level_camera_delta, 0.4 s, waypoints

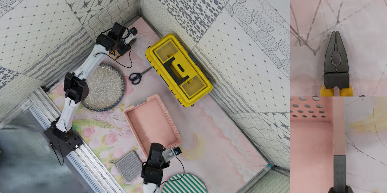R 100 1115 -200, 40 90 19, 45 -2 -89, 11. L -107 1173 374, 31 92 22, 62 -3 -78, 39. Camera 1210, 0 100 8, 100 0 0

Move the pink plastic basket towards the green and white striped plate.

R598479498506467498489 L507472509507501495461
